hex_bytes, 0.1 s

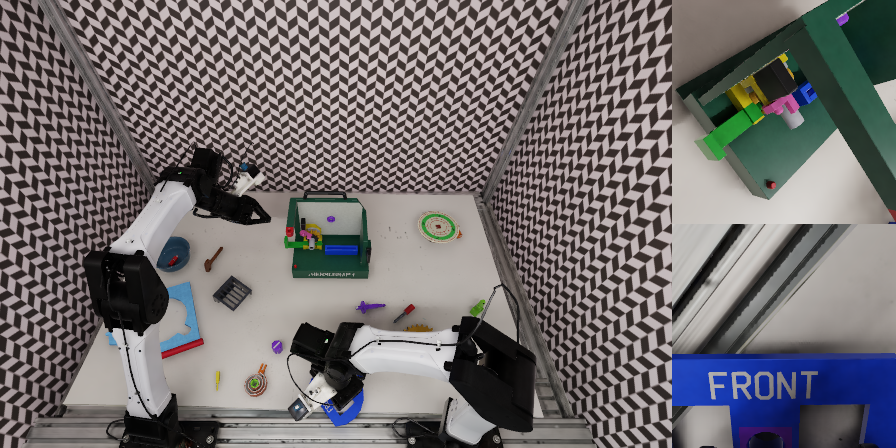R -7 833 204, -12 99 -6, -65 -3 76, 54. L -184 663 567, 70 69 19, 66 -52 -54, 20. Camera 870, 0 77 64, 100 0 0

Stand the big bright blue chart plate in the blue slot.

7FB80081A8008008006C0800800800800800800CA7
